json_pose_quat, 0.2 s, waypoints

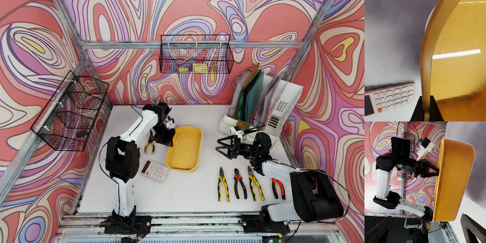R 291 -110 195, 24 97 -5, 12 -8 -99, 90. L 340 121 126, -12 -34 -93, -22 -91 36, 5. Camera -120 59 885, 63 0 -78, -1 -100 -1
{"right": {"position": [0.291, -0.110, 0.195], "rotation": [0.676, -0.725, 0.037, -0.129], "gripper": 0.090}, "left": {"position": [0.340, 0.121, 0.126], "rotation": [0.177, 0.976, -0.119, -0.042], "gripper": 0.005}}

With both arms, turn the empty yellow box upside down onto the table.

{"right": {"position": [0.309, -0.067, 0.193], "rotation": [0.676, -0.722, 0.044, -0.139], "gripper": 0.091}, "left": {"position": [0.367, 0.134, 0.150], "rotation": [0.276, 0.947, -0.159, -0.032], "gripper": 0.000}}
